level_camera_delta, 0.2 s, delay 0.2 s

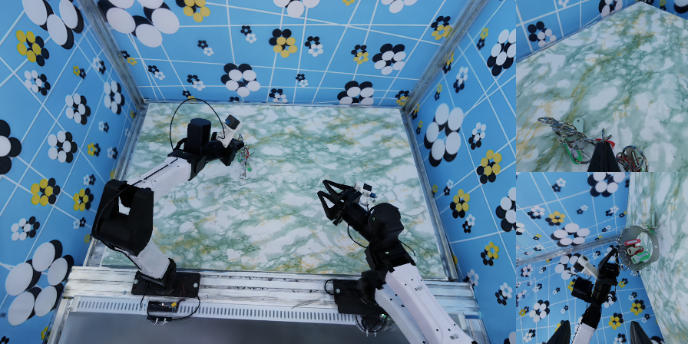R 182 713 350, -64 9 76, -13 97 -23, 46. L -65 763 542, 68 50 54, 65 -7 -76, 1. Camera 918, -1 87 50, 100 1 0

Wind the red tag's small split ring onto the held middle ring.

R500501500499500500501 L468514546501486506499
